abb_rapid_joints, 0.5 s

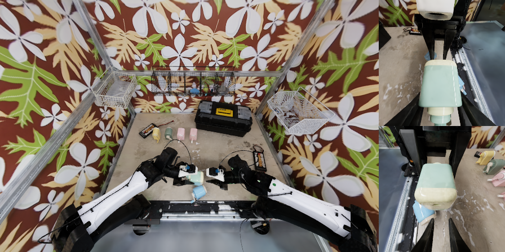R joints 49 53 28 -13 -27 -22, 128 -38 142, 10 82 -57, 99 -11 3, 26. L joints -40 59 36 -26 42 37, 129 47 159, -8 -82 -56, -100 9 1, 54. Camera -44 63 795, 63 0 -78, 0 -100 0
T_ROB_R: MoveAbsJ [48.6,53.4,28.2,-13.2,-26.5,-22.2], vmax, fine, tool0;
T_ROB_R: g_MoveTo 26.4;
T_ROB_L: MoveAbsJ [-39.9,59.1,36.1,-25.6,42.2,37.4], vmax, fine, tool0;
T_ROB_L: g_MoveTo 53.8;

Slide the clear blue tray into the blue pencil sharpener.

T_ROB_R: MoveAbsJ [46.6,51.4,28.9,-22.0,-28.1,-25.3], vmax, fine, tool0;
T_ROB_R: g_MoveTo 25.6;
T_ROB_L: MoveAbsJ [-39.9,59.1,36.1,-26.4,42.1,37.4], vmax, fine, tool0;
T_ROB_L: g_MoveTo 12.6;
